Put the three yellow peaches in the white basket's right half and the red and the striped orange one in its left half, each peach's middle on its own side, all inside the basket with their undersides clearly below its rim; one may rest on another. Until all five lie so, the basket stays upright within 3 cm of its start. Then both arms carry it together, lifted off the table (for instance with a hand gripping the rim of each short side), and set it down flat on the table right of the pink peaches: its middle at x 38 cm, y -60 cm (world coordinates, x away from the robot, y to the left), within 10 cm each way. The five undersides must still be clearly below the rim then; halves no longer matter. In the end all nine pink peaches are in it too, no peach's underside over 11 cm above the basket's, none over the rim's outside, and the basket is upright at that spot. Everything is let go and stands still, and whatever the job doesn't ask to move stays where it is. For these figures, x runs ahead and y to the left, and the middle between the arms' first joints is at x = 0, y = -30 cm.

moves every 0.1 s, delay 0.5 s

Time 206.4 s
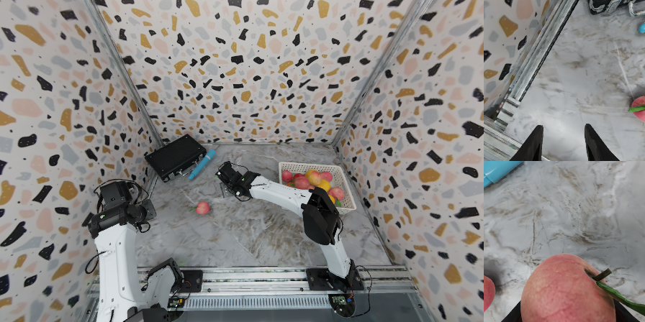C551 R490673353478584549592500540063 L412658316478588543588499548040

R539475499502498504490
R540476499502498504490
R540477499502497504490
R541479498501497504490
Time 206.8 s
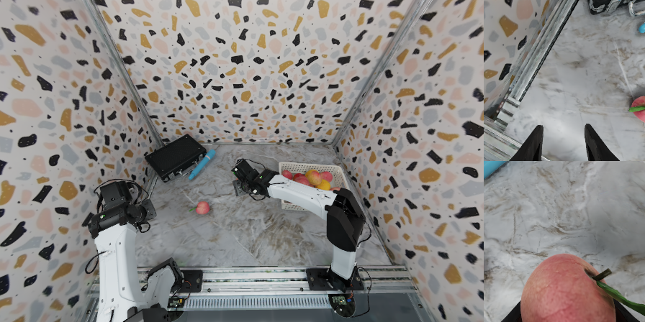C551 R503668352478584549592502538063 L412658316478588543588499548040

R541480498501497504490
R540482497501497504490
R540484496501496504490
R541486495501496503490
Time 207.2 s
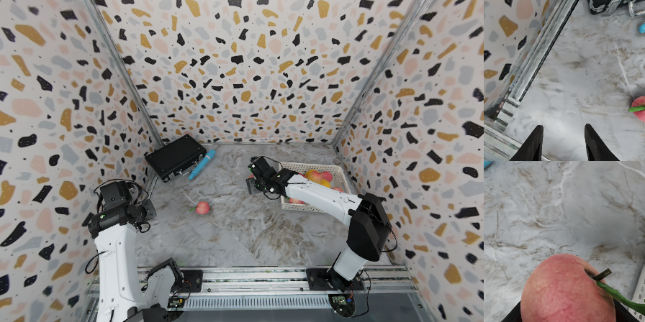C551 R519663352478584550593503536063 L412658316478588543588499548040

R541487495501496503490
R540488495501496503490
R540490494501496503490
R540491493501495503490
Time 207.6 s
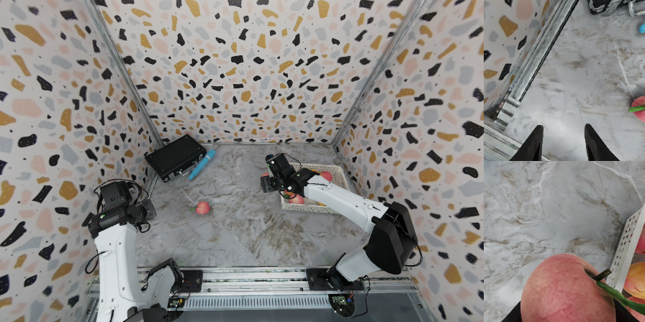C551 R532661352478584550594504534063 L412658316478588543588499548040

R540493492500495503490
R539493492500494502490
R538494492500494502490
R537496492500494502490
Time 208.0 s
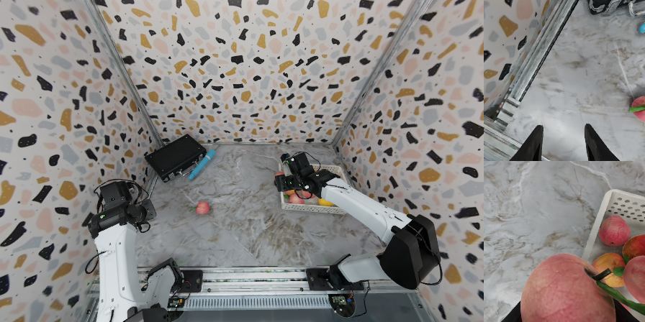C551 R549659353479583551595505531063 L412658316478588543588499548040

R537498491501494503490
R536500492501494503490
R535501492501493503490
R534501494502493503490
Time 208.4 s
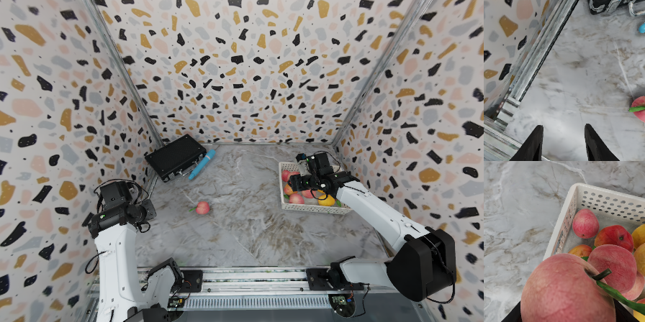C551 R564658353480583552596506528063 L412658316478588543588499548040

R533503495502492503490
R531509496501492503490
R529514498501492503490
R522523500501492503490
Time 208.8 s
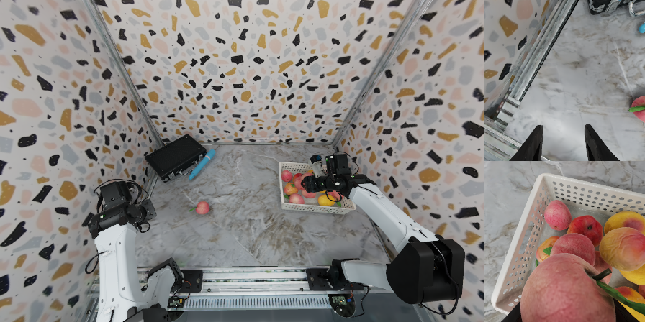C551 R580660352481584551596506526063 L412658316478588543588499548040

R515524502502492503490
R508518505503492503490
R503513508505493503490
R500510509505494503490
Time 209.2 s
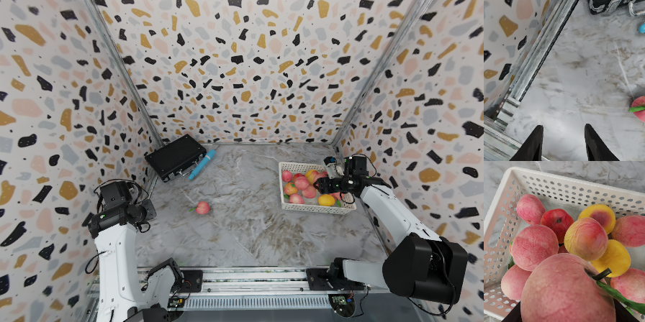C551 R594662352481584552597506525063 L412658316478588543588499548040

R497510507505495503490
R497507506504496503490
R497505505504496503490
R496504506504496503490
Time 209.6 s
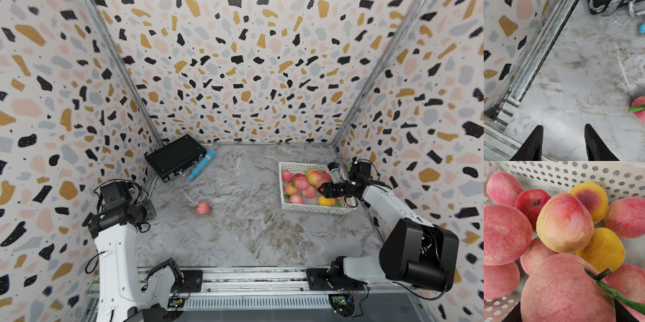C551 R601671352479585548596508527063 L412658316478588543588499548040

R496505505503497503490
R495503504503497504490
R495500503503497504516
R495498502503497504516
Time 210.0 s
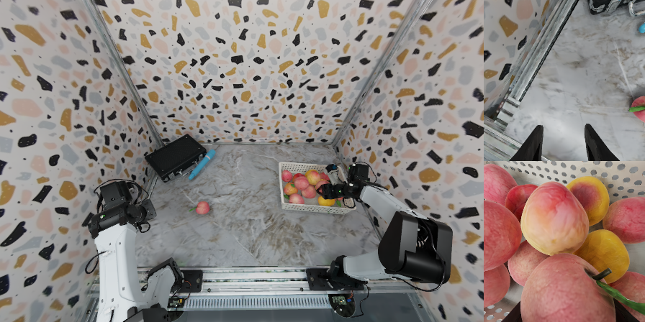C551 R602676354479585549595507529063 L412658316478588543588499548040

R495497501502497504513
R495498500502497504500
R495499499501497504500
R494498499501497504500
